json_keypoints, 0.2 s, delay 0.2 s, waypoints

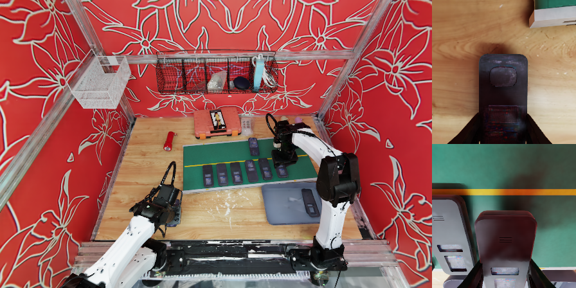R 379 -225 69, -2 -2 -100, 10 -100 1, 47. L 160 266 39, 29 1 -96, 0 -100 -1, 47. Camera -99 63 864, 61 2 -79, 0 -100 -2
{"right": {"points": [381.2, -223.3, 189.2, 375.7, -191.8, 68.8, 382.4, -258.8, 69.8]}, "left": {"points": [125.5, 263.9, 153.8, 160.4, 232.2, 38.5, 160.2, 299.0, 39.4]}}

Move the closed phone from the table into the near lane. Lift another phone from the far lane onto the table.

{"right": {"points": [385.8, -228.3, 177.9, 381.0, -216.8, 58.0, 383.6, -240.3, 58.0]}, "left": {"points": [121.5, 264.2, 144.5, 161.4, 253.9, 31.3, 161.4, 276.1, 31.4]}}
